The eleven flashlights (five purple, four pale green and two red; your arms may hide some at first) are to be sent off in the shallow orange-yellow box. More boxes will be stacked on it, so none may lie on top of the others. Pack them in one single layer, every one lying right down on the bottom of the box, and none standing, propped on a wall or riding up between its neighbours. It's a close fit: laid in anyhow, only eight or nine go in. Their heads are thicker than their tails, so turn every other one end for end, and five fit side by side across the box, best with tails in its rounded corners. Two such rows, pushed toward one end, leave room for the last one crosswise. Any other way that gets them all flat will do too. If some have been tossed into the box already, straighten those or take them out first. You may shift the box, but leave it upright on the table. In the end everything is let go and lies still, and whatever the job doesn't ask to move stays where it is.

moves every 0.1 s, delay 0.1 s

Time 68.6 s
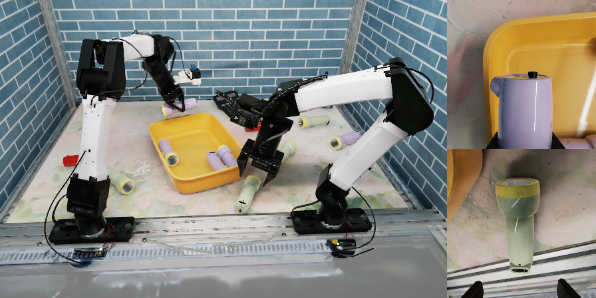C535 R518643421479597507592522467061 L462633502540591515535500407036

L499503500
L499503500
L499503500
L499503500
L499503500
L499503501
L499502501
L499502501
L499502501
R495512503501500501500 L497506509508496507490
R490523506501500502500 L496511516515494513490
R489534507 L497520516521492519490
R487538507 L500519517527492522490
R487532506500499502500 L500519517525493518490
R488525506 L499520518521494513490
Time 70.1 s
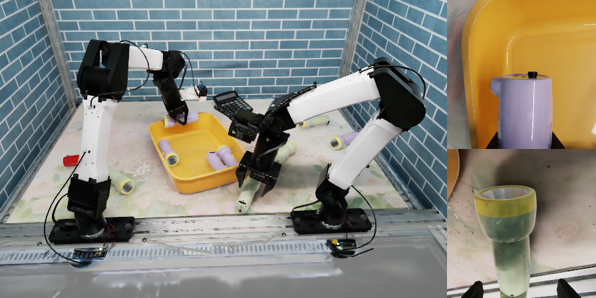C535 R518656421481598506592520466061 L464647500519594528534520408036

R487515505501498503500 L495517521515494507490
R489510503501498503500 L490517520511494503490
R492505502 L492514518508495501490
R495503501 L493518514505496501490
R497502500 L492520512503496501490
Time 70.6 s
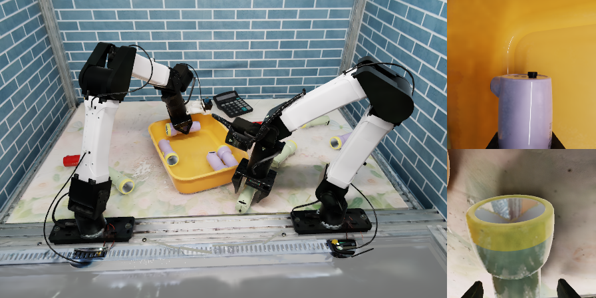C535 R515660423479597507591523466061 L464654502514592538534532411036

R498502499 L492524510502496501490
R499502499 L492522509501497501490
R500502499 L494517509501497501490
L494511509502497501490
L494507508502497501490
